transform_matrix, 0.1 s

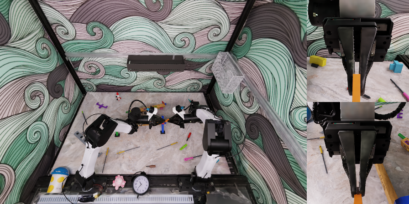R 327 -163 176, 5 96 -29, 99 -8 -10, 6. L 329 -125 170, -8 -100 3, -99 8 10, 6. Camera -134 -53 896, 65 -1 -76, 0 -100 1
right matrix: 0.117 0.992 0.048 0.327 0.280 -0.079 0.957 -0.163 0.953 -0.098 -0.287 0.176; gripper: 0.006
left matrix: 0.103 -0.992 -0.077 0.329 0.017 0.079 -0.997 -0.125 0.995 0.102 0.025 0.170; gripper: 0.006

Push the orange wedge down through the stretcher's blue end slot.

right matrix: 0.118 0.992 0.048 0.327 0.280 -0.080 0.957 -0.163 0.953 -0.100 -0.287 0.176; gripper: 0.000
left gripper: 0.031
